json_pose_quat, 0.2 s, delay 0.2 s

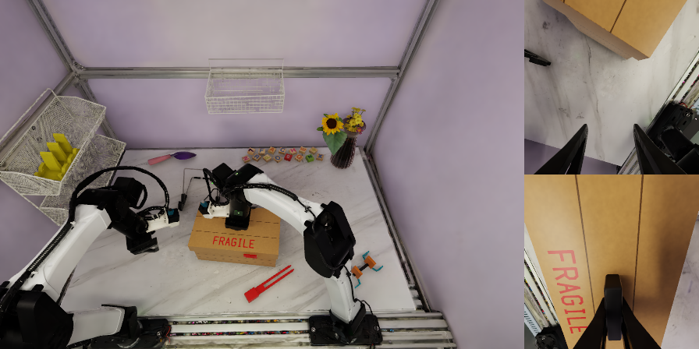R 274 7 141, 2 14 -99, 99 -12 1, 16. L 220 253 153, 8 -16 -98, -93 -37 -1, 56. Camera -125 -61 881, 63 -2 -77, -2 -100 0
{"right": {"position": [0.274, 0.007, 0.141], "rotation": [0.044, -0.745, -0.663, -0.053], "gripper": 0.016}, "left": {"position": [0.220, 0.253, 0.153], "rotation": [0.046, 0.823, -0.560, 0.079], "gripper": 0.056}}

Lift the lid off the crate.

{"right": {"position": [0.296, -0.023, 0.179], "rotation": [0.050, -0.752, -0.654, -0.064], "gripper": 0.001}, "left": {"gripper": 0.057}}
